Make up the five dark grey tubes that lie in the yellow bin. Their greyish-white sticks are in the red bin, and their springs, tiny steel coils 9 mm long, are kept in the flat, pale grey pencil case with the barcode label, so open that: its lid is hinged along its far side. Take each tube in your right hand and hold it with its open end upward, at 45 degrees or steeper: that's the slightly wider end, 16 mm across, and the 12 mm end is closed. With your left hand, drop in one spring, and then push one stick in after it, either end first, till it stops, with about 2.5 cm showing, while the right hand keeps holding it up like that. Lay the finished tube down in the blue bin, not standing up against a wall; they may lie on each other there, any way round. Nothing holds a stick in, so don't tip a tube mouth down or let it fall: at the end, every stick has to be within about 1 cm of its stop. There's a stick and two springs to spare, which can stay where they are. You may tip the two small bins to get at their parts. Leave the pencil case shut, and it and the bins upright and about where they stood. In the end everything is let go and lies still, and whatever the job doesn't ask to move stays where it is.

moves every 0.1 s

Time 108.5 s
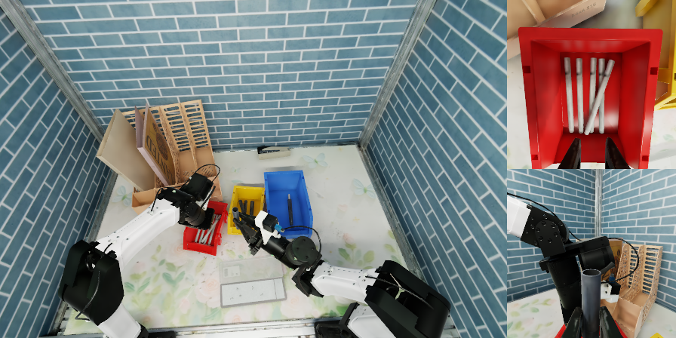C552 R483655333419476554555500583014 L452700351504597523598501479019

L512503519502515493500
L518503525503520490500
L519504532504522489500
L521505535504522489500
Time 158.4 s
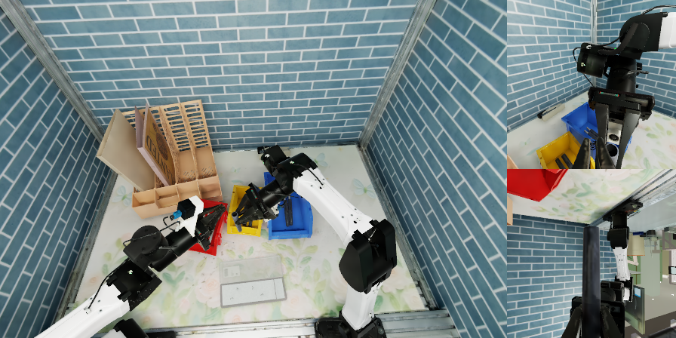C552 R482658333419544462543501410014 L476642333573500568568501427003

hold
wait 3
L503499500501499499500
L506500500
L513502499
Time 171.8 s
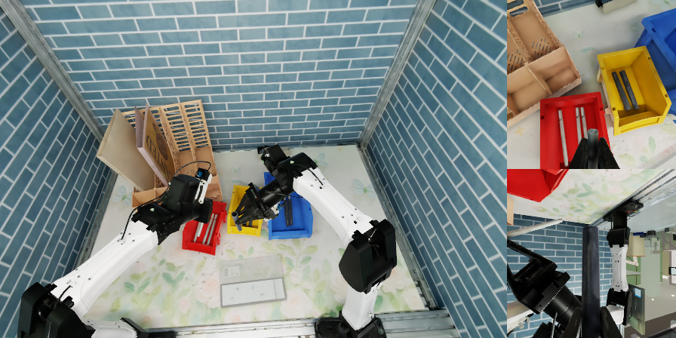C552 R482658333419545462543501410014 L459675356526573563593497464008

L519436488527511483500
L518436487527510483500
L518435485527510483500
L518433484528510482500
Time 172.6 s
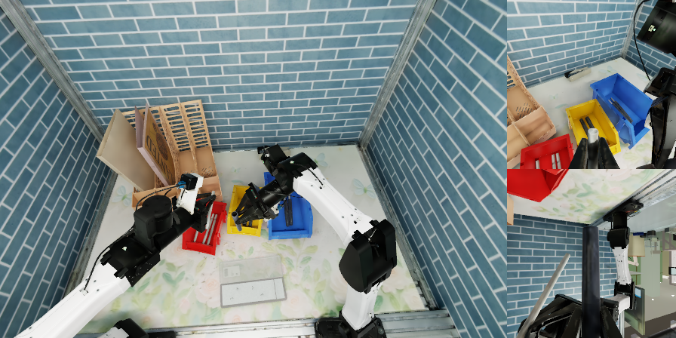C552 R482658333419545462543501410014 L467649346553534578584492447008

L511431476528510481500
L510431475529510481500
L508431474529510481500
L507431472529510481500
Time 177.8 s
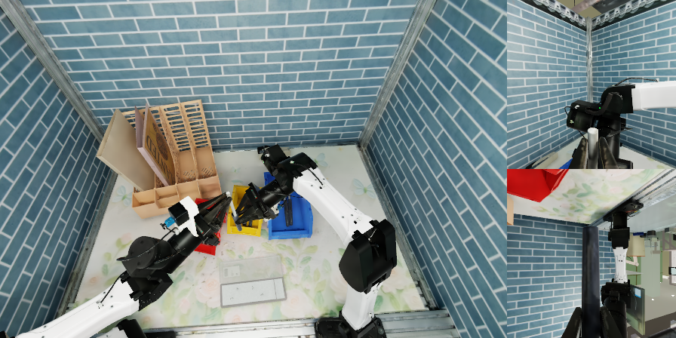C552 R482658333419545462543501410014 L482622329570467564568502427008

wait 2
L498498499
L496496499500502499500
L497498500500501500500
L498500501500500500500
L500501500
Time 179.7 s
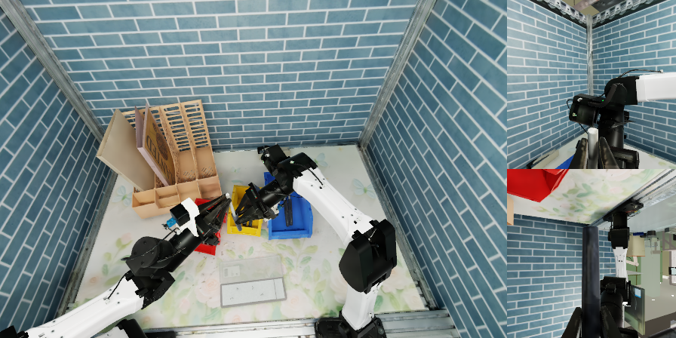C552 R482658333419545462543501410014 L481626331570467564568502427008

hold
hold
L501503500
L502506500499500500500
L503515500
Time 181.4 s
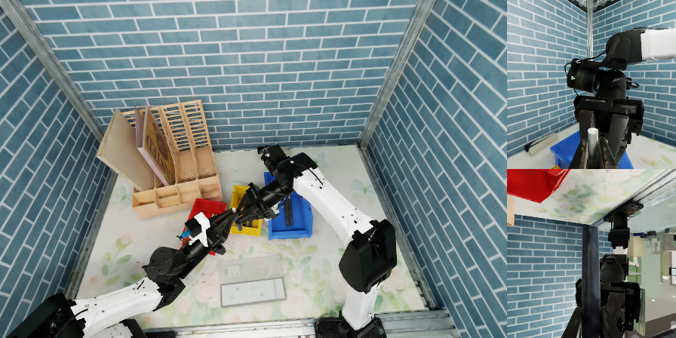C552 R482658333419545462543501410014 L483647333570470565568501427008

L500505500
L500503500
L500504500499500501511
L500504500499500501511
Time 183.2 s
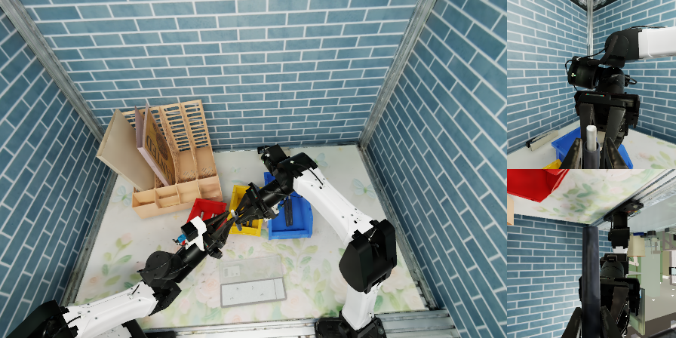C552 R482658333419545462543501410014 L481648330571472565568501427018

L500498499
L500498499
hold
hold
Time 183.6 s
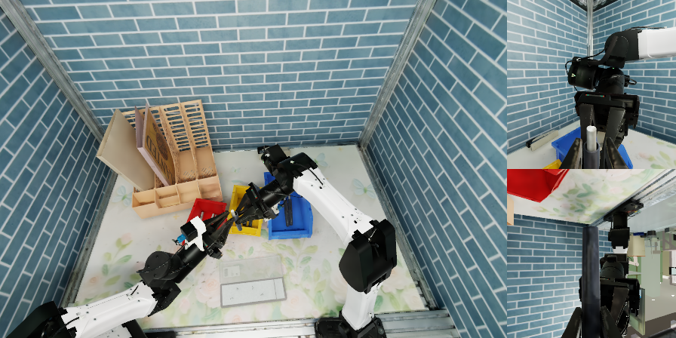C552 R482658333419545462543501410014 L481647330571472565568501427018

R502504503505500499490 L499500499500500501500
R505508505510499497490 L497500498
R508515509518497496490 L497502497500501503500
R512521513524496494490 L498505496500501504500
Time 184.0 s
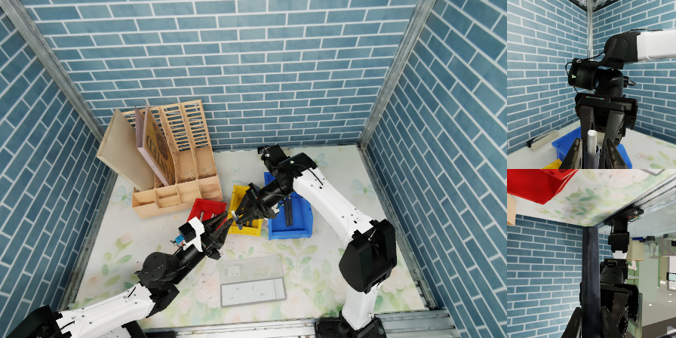C552 R483660334420548464545507411014 L480647329571472565568501427018

R516525515528495493490 L499511496499502508500
R518524516531494493490 L500516495499503510500
R520521516532494492490 L501516495499503512500
R521518516533493492490 L503516495499504513500
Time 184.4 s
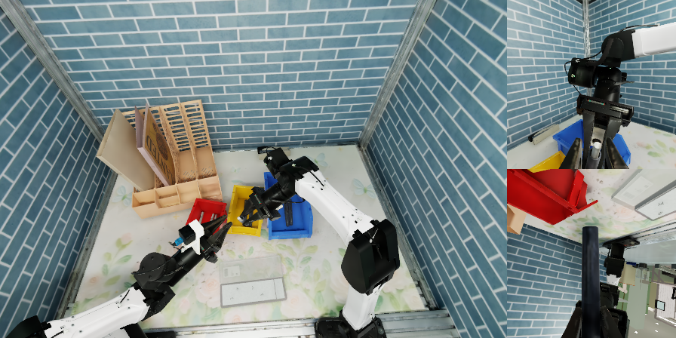C552 R486667336424558470550521416014 L479649328573477564567504426018

R522515518533492491490 L505516496499504514500
R523513519532492490490 L506515497498505515500
R524507521532491489490 L507516497498505515500
R526502521531491488490 L507513497499505515500
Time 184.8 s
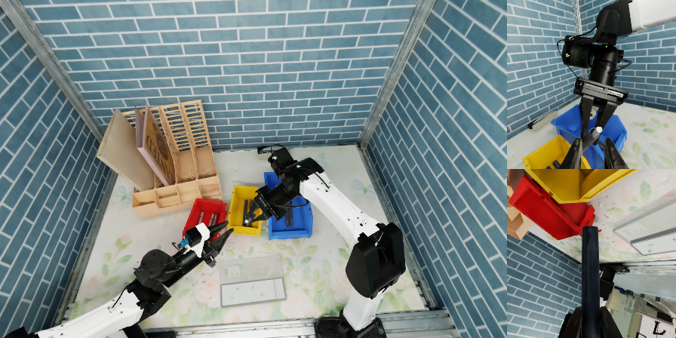C552 R491672340430569480558538428014 L480654326578489562563510423018

R527500522531490487490 L507512496499506515500
R528499522531490486490 L506512496499506515500
R529501522531489486490 L505512496499506515500
R530504522531489485490 L505512495499506515500
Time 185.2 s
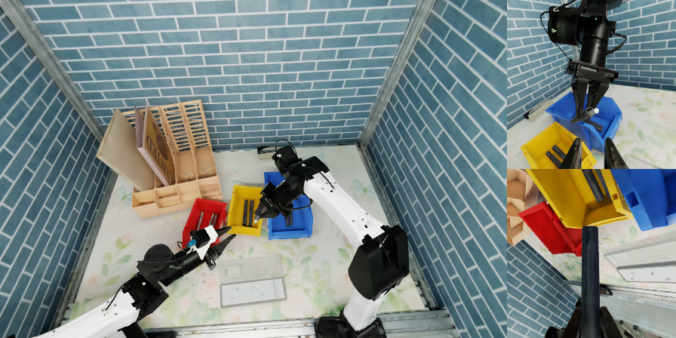C552 R498674346440580492570547447014 L481660325582505557556517419018

R531506522530489484490 L506512494499506515500
R533509521529489483490 L506512493499506514500
R533509522528488482490 L507514492498507514500
R534506523528488482490 L507515492498507515500
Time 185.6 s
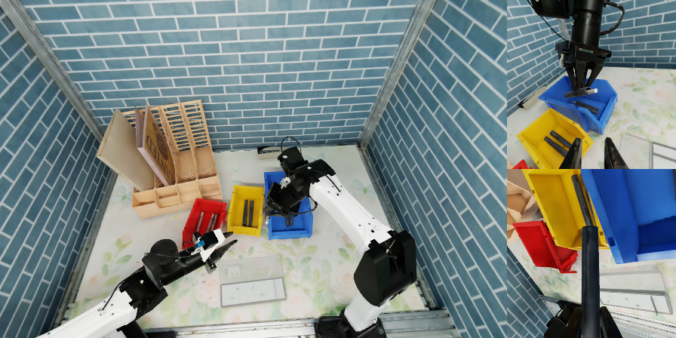C552 R506678349451587504582547467014 L482666323582520553550521416018

R535505525527488481490 L507514492498508515500
R535504525527488480490 L507513492498508515500
R535508526527488480490 L506515492498508515500
R534511527527488479490 L505515492498507514500
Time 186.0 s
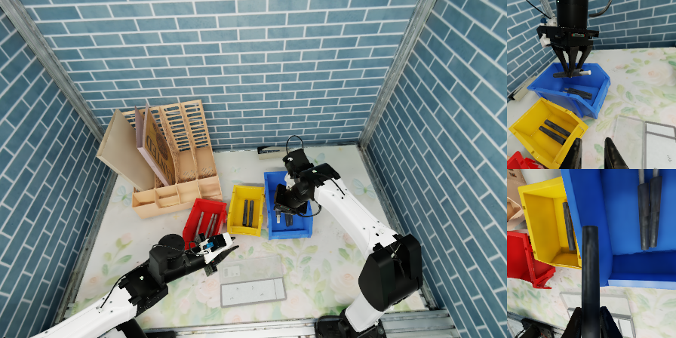C552 R513681353462591515590540484014 L482671321581532549542524413018

R532517528527489480490 L504515492498507514500
R529522530527489481490 L504514494498506514500
R523526532523492485490 L504511495498505513500
R517527536519494488490 L503509496499505512500
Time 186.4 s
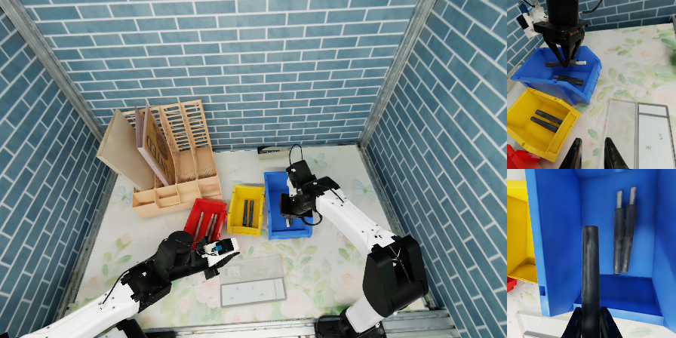C552 R521692356474593525596527501014 L483676319578545543534526410018

R512523538516496491490 L502508497499504511500
R506529538513498493490 L502508498499504511500
R503536536510500495490 L503508497499504511500
R502531531508501496490 L503506498499503509500
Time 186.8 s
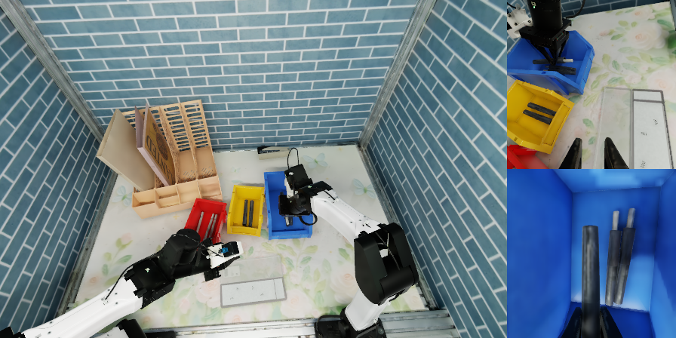C552 R522702363477592531597522507014 L483680317574555538528526408018

R497531524507501497490 L502507497499504510500
R494531517507501498490 L502509497499504511500
R495523513507502498490 L503505498500504509500
R497522510505502498490 L503506497499504510500
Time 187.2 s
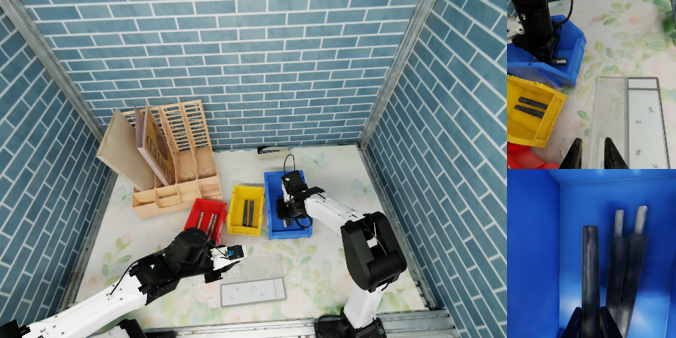C552 R521713366478592531597521508014 L483684316569564534522526406018

R497519509505502498490 L502507497499504511500
R499516509505502498490 L502509496499505512500
R501515506504502497490 L501512495498505513500
R501506507505502498490 L500513495498505514500
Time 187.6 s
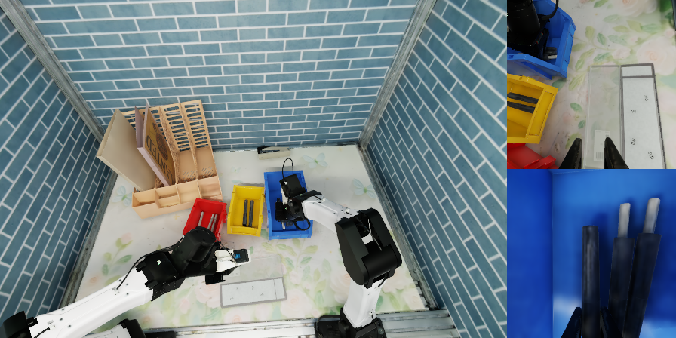C552 R520718366478592531597521508014 L482688314562573528514525404018

R502499509506502499490 L501513495498505514500
R502498509505502499514 L501512495498505514500
R502498508505502499510 L500512494498505514500
R503488508505502499508 L499512494498505515500
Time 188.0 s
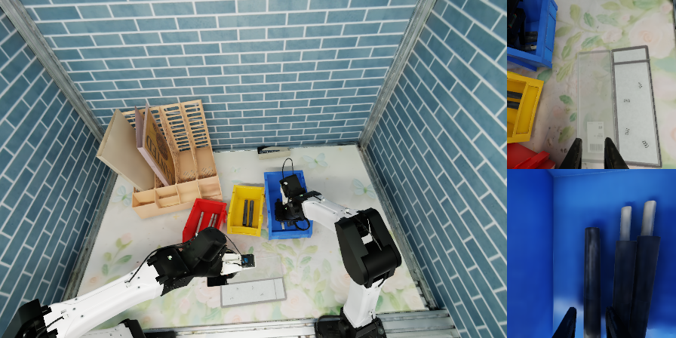C552 R520718367477592532597521508024 L483693312552582523506523403018

R505476509506501499500 L499513494497506515500
R508464506505501498500 L498513494497506515500
R510451506505501498500 L498514494497506515500
R510443502506501499500 L498513493498506515500
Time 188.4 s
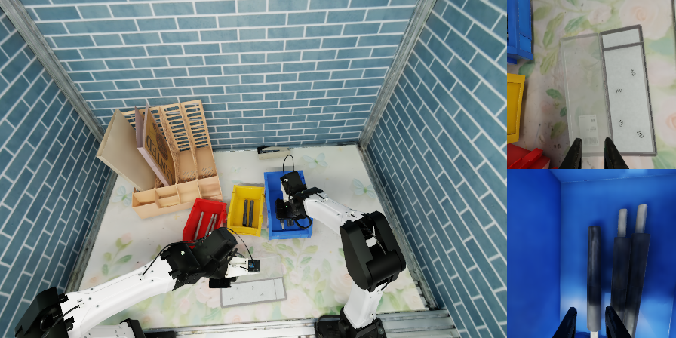C552 R520711366478592532597521508024 L482697309541590517498519402018

R513443496505501499500 L498513493498506514500
R512459493503501498500 L498509496498504511500
R509463487502502497500 L498508496498504510500
R506463483502503496500 L499508496498504511500
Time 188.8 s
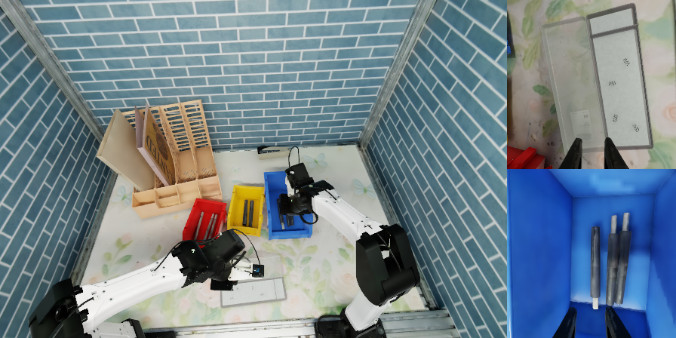C552 R522700364477592532597521508024 L482701308532594513493517402018

R506462482503504496500 L500508496498504510500
R498454488504506496500 L499509495498504511500
R492451493505508496500 L498510494498504512500
R492458498504509496500 L498508495498504510500
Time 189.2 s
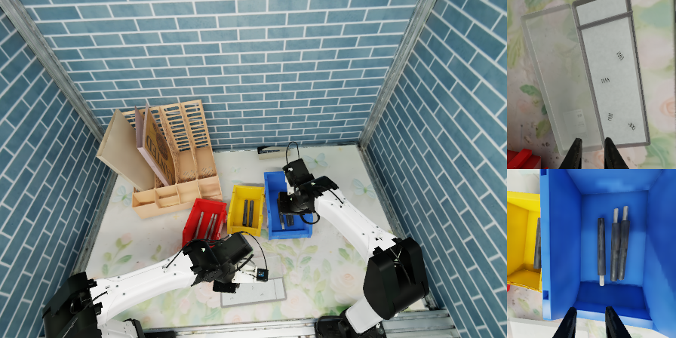C552 R520688358479592532598520506024 L482704306523597510487513402018

R484470500502510493500 L498509495498505511500
R478480503500511491500 L497510495498504511500
R476488506499510491500 L499508495498504510500
R474498507499510491500 L498509494497504510500
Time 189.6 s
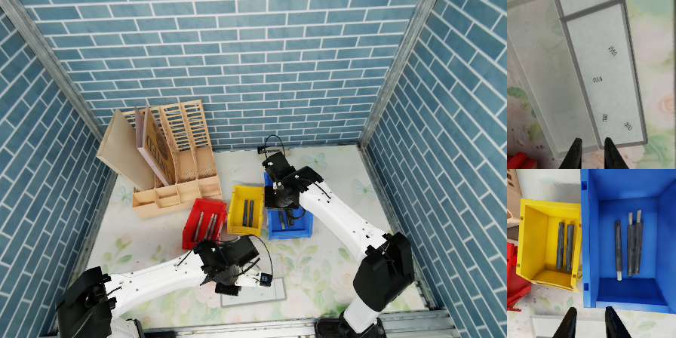C552 R510681358485594532599516502024 L482706305515599508483510402018

R475502507499511490500 L497509494497504510500
R470500509501510491500 L497510494497504510500
R467507509502509492500 L496509494497503510500
R471514509502509492500 L495507495497503509500
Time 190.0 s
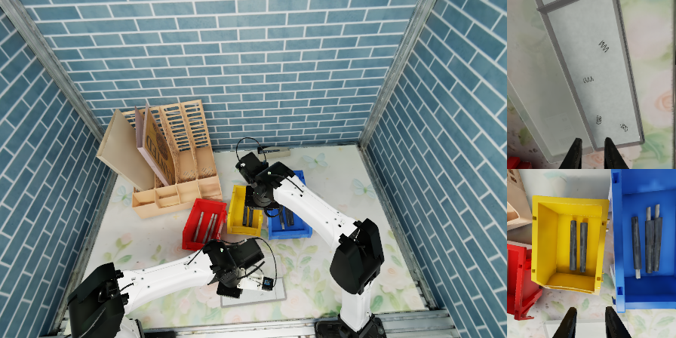C552 R498683358492595529600509497024 L481709303508600505480506402018

R475518509501509492500 L495506496497502508500
R481521510502508493500 L496505496498502506500
R487519510503507494500 L497504497498502506500
R492517509503506495500 L498504497498502505500
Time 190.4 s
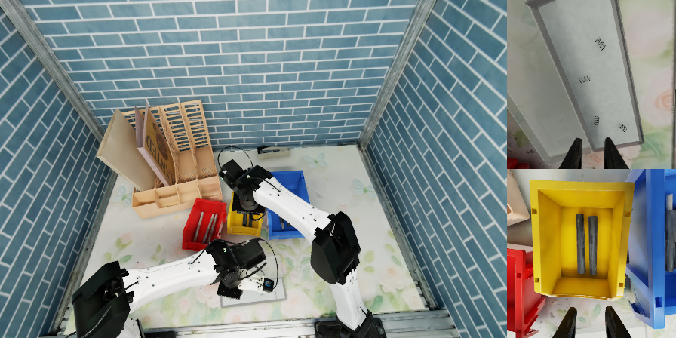C552 R490692358498597526600504492024 L481710303505600504479505402018

R492513511504505496500 L499504498498502505500
R492510511505504497500 L499503498498502504500
R493508510505503497500 L499502498499502504500
R495503510506503498500 L499502498499501503500
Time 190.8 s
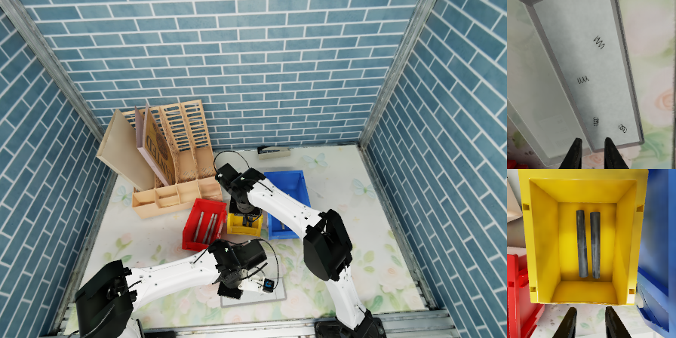C552 R489696359500597524600502490024 L481711303503600503478504402018

R495502510506503498500 L499502498499501503500
R496503510506503497500 L499501498498501503500
R495505510505502497500 L499501498499501503500
R495507510505502497500
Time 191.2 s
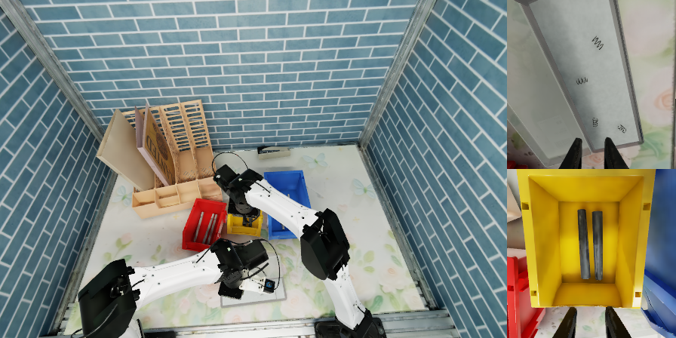C552 R487698359501597523599501489024 L481711302502600503478503403018

R496507510505502497500 L499501498
R497503510506502497500
R497500509506502498500
R498498509506502498500
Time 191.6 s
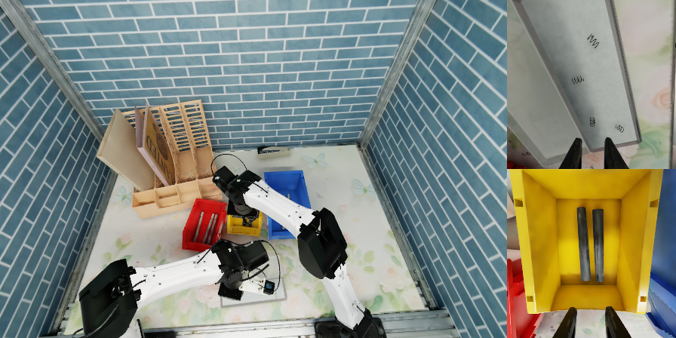C552 R487700359502597522599500489024 L480711302500600502477502403018

R498498510506502498500
R498498510506502498500
R498498510506501498500
R499499508505501498500
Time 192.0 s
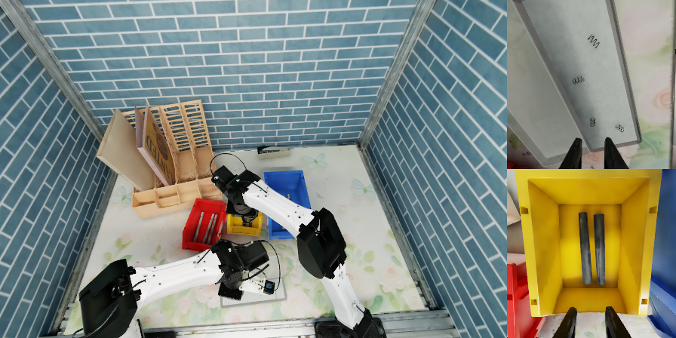C552 R487699360503597524599500488024 L480711302500600502477502403018

R500499505504501498500
R500499503
R500499502
hold
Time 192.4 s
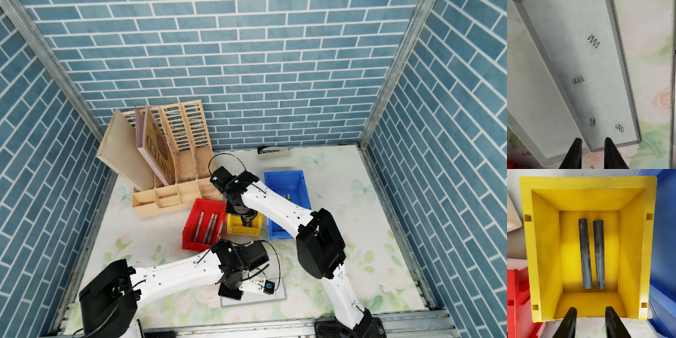C552 R486699361504596528599499487024 L480711302500600502477502403018

hold
hold
hold
R498508505498497503500 L501503501
R496515510496494506500 L501507501500499499500
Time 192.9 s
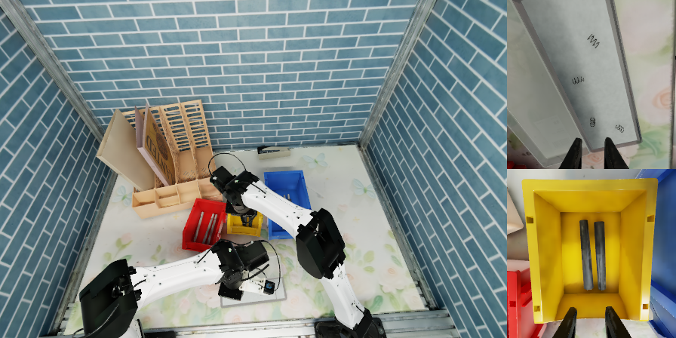C552 R486699362503596528599500488024 L480712302500600502477502403018

R494524514496494507505 L501510501
R495529514496494507506 L499512500
R497529512497496506500 L497513499
R498528505497496504500 L494512498
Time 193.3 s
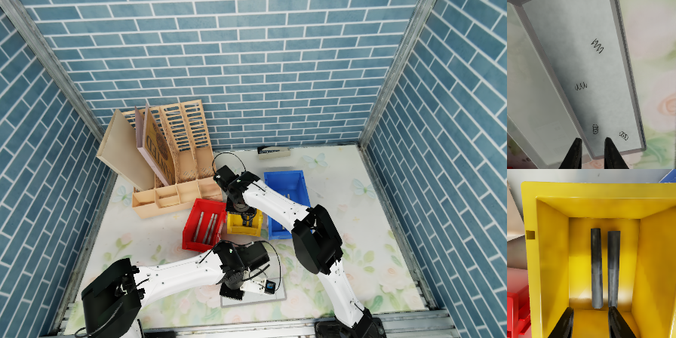C552 R484706366497596527599505491029 L481713302501600503477503403018

R498524501498497502500 L494510498
R500521500498497502500 L495508498
R501518499498498501500 L494507498
R502517498497498501500 L494507498
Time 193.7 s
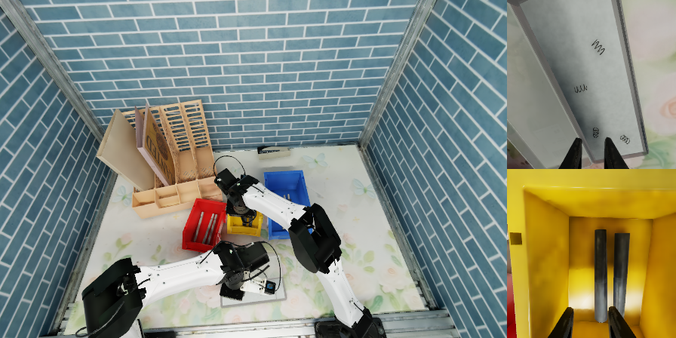C552 R483710367496596527600506493029 L481714303502600503477503403018

R502515498497498501500 L493508497
R503516497497498500500 L494507497
R503517496497498500500 L495505498
R504516496497499500500 L497503499
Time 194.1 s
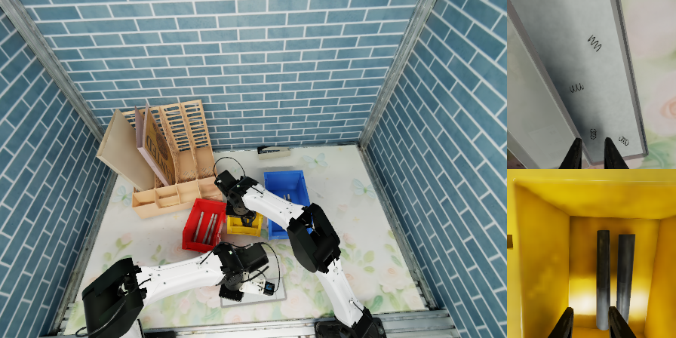C552 R482713367495596527600507493029 L481715302501600503477503403018

R504514496496499500500 L497503499
R504510497497499500500 L497503498
R504508497497499500500 L498502498
R504507497497499500500
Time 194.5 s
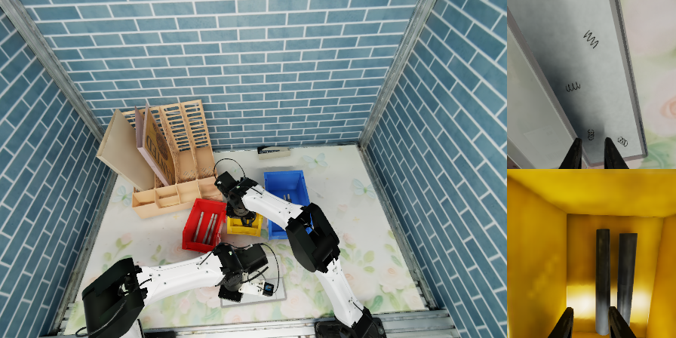C552 R482714367496596527600506493029 L480716302500600502477502403018

R504507496497499500500
R504507497497499500500
R504505498
R502502499
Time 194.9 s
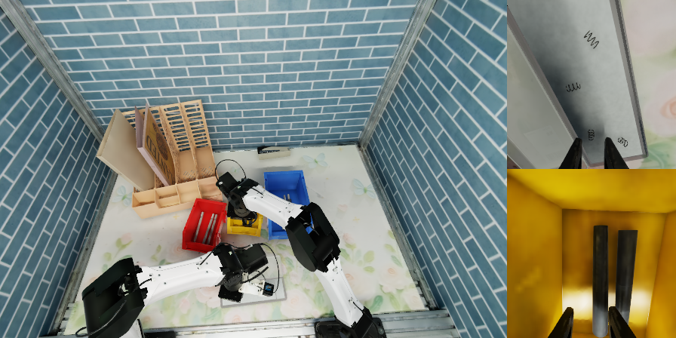C552 R483716366495597524600506493029 L480716302500600502477502403018

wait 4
R501499500
R502499500
R502499499
R502499500
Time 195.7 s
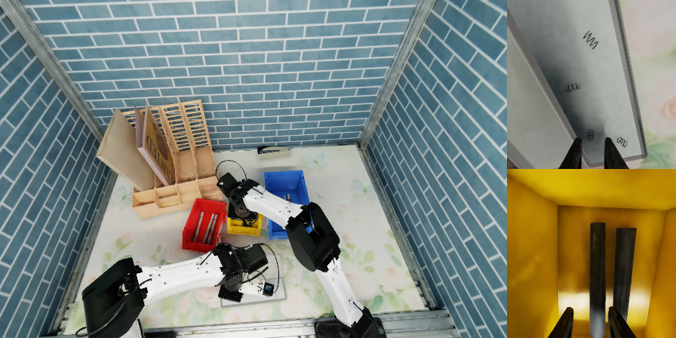C552 R484717365496597523600506494029 L480716302501600502477502403018

R501497501
R500496502
R500496502
R500496502
R500496502
R500496501
R500496501
R499496501
R499496501
R499496501
R499496501
R499496501
R499497501
R499497501
R499497500
R499497501
R499497501
R500497501
R500497500
R499497500
R500498500
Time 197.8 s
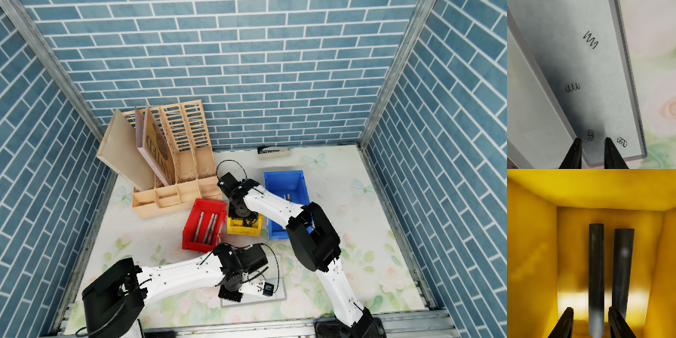C552 R484716366496597524600506494029 L480716302501600502477502403018

R500499500
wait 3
R499504500 L500502501
R499507501 L500504501
R498509501 L501505501
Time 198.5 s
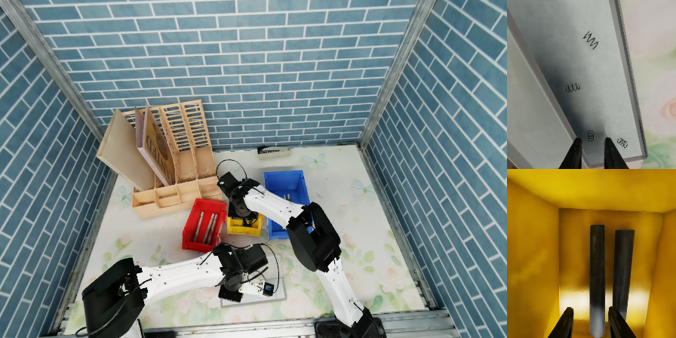C552 R484716366495597524600507494029 L480716302501600502477502403018

R499512500 L500506500
R500516499 L500507500
R501518497 L499507500
R502517496 L500506500
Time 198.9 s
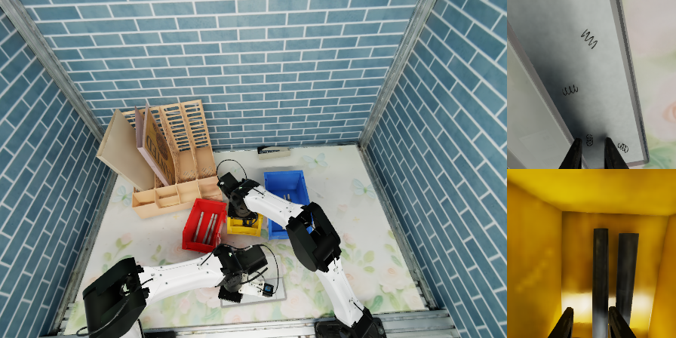C552 R483717367494597525599508494029 L480718301501600502477502403018

R502515497 L501504500
R501513497 L501503500
R501513497 L500502500
R502513497 L500502501
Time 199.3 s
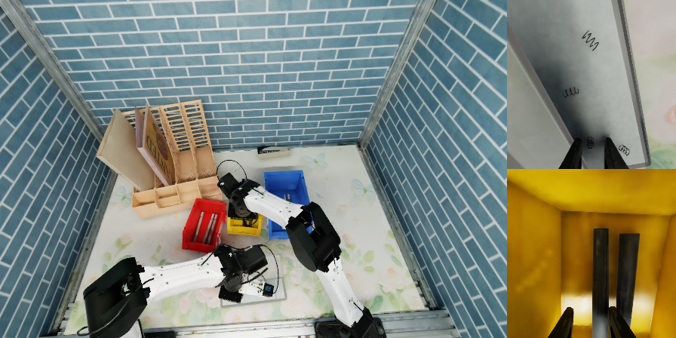C552 R483717367494596526599508494029 L480718302501600502477502403018

R502513496 L500502500
R502513496
R502512496
R502512497
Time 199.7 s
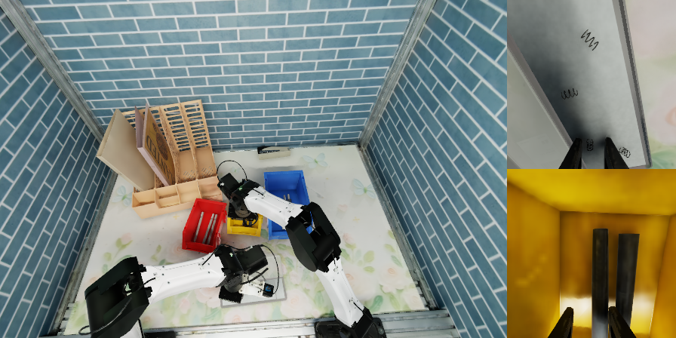C552 R483717367494596526599508494029 L480718301500600502477502403018

R502511497
R501509498
R500504499
hold
